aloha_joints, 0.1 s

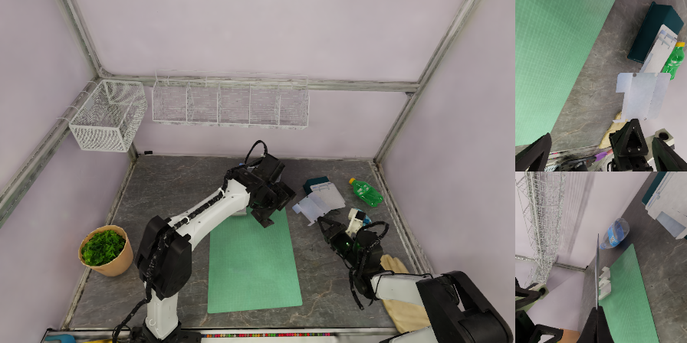R joints 19 89 22 57 -14 67, 365 -133 149, 82 54 -16, 6 -38 -92, 1. L joints -35 106 96 -49 15 -80, 360 6 195, 25 -50 -83, 58 -61 54, 92. Camera -95 85 881, 66 1 -75, 7 -100 6
[-0.603, 1.849, 1.679, -0.858, 0.263, -1.390, 1.00, 0.338, 1.555, 0.388, 0.996, -0.241, 1.178, 0.01]

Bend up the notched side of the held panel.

[-0.605, 1.844, 1.684, -0.868, 0.265, -1.392, 1.00, 0.444, 1.525, 0.340, 1.022, -0.151, 1.076, 0.00]
